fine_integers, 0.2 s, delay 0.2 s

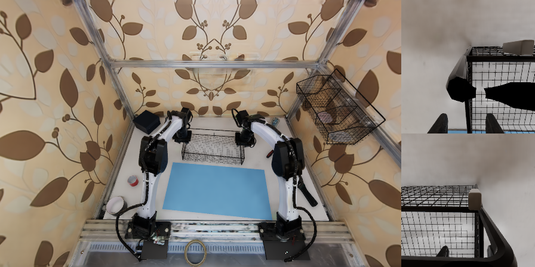R 431 -172 81, 14 1 -99, -10 -99 -3, 36. L 453 171 79, 12 1 -99, -10 -99 -2, 35. Camera -134 60 880, 63 1 -77, 1 -100 0
43132,-17208,8087,-31107,1594,-2125,3578,45284,17114,7920,-31136,1642,-1911,3527

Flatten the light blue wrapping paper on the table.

40517,-18025,13121,-31341,1349,-1310,3626,43347,17383,13283,-31371,1350,-1401,3550
